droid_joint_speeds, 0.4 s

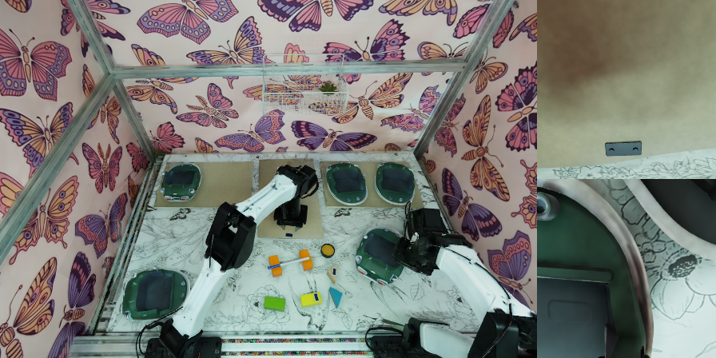R joints -6 67 39 -45 3 25, 227 -336 71, 28 -8 -96, -51 -86 -7, 19. L joints -40 141 127 -79 4 -29, 355 0 50, -6 -2 -100, -17 -98 3, 37. Camera -116 61 883, 63 1 -77, -1 -100 -2

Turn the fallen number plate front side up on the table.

[0.00, 0.03, -0.08, 0.12, -0.01, 0.00, 1.00, 0.00, 0.00, 0.01, -0.01, -0.01, 0.01, 0.61]
